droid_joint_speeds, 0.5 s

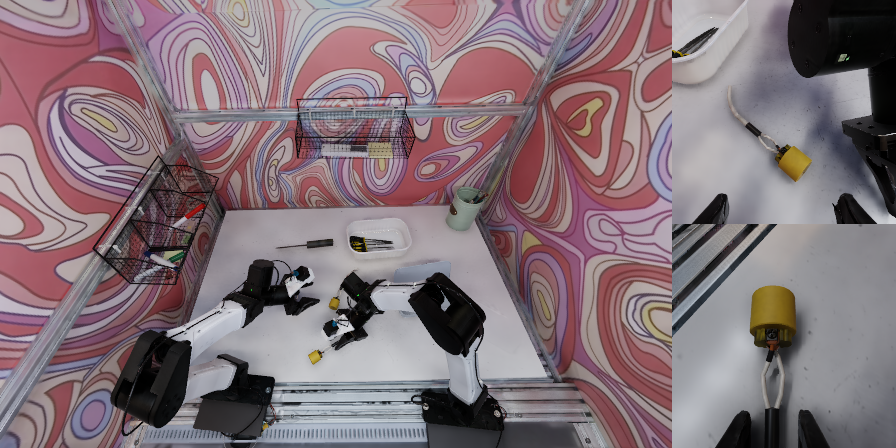R joints 48 114 61 -27 -48 -76, 147 43 21, -47 58 -67, 79 62 -1, 27. L joints -14 68 25 2 42 30, 255 121 120, 39 -79 -48, -90 -44 0, 56. Camera -134 -10 897, 65 8 -75, 9 -100 -3

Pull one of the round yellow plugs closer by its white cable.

[0.00, 0.01, 0.01, -0.01, 0.00, 0.00, 1.00, -0.01, 0.01, 0.00, 0.00, 0.02, 0.01, 0.42]
